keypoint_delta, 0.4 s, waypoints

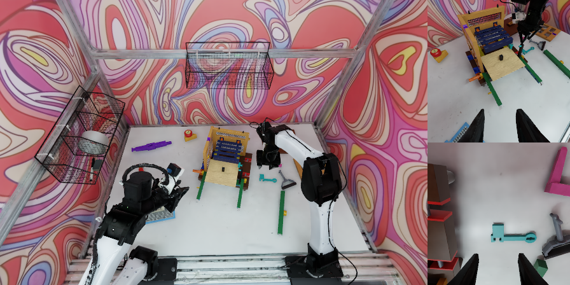R 237 829 524, 0 100 1, 99 0 -11, 45. L -114 647 333, 56 51 65, 76 -1 -65, 33. Camera 905, 0 77 63, 100 1 0

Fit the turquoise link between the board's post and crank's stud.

R497545497505500501496500501 L500500500503499497497499503
